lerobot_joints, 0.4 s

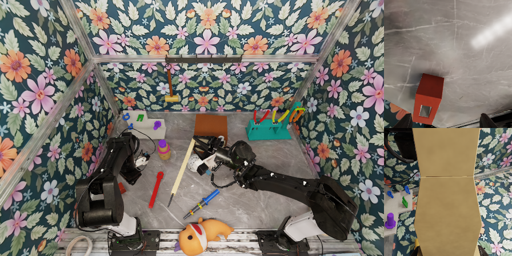R joints 46 86 47 48 -18 -76, 287 57 307, 44 89 13, 11 -20 97, 46. L joints 7 88 64 -71 -10 46, 233 364 100, -12 18 -98, -65 -76 -6, 61. Camera -119 66 889, 64 1 -77, 0 -100 -1
{"right_j1.pos": 45.8, "right_j2.pos": 85.7, "right_j3.pos": 46.8, "right_j4.pos": 47.6, "right_j5.pos": -17.8, "right_j6.pos": -76.4, "right_grip.pos": 49, "left_j1.pos": 6.7, "left_j2.pos": 87.6, "left_j3.pos": 64.1, "left_j4.pos": -71.2, "left_j5.pos": -10.1, "left_j6.pos": 45.8, "left_grip.pos": 66}

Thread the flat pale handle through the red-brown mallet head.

{"right_j1.pos": 45.8, "right_j2.pos": 85.7, "right_j3.pos": 46.8, "right_j4.pos": 47.6, "right_j5.pos": -17.8, "right_j6.pos": -76.4, "right_grip.pos": 0, "left_j1.pos": 5.8, "left_j2.pos": 92.7, "left_j3.pos": 65.0, "left_j4.pos": -71.7, "left_j5.pos": -18.4, "left_j6.pos": 52.7, "left_grip.pos": 67}
